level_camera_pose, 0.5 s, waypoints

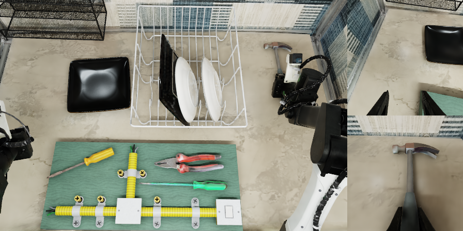R 391 865 546, -1 52 85, 100 -1 1, 22. L -377 706 273, -14 66 74, 98 -1 20, 44. Camera 881, 2 91 42, 100 -2 0
R598716386499552585600499501022 L406676318486566574598499520044

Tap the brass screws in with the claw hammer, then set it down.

R597707383499554584600499501000 L406677318485566574598499520044
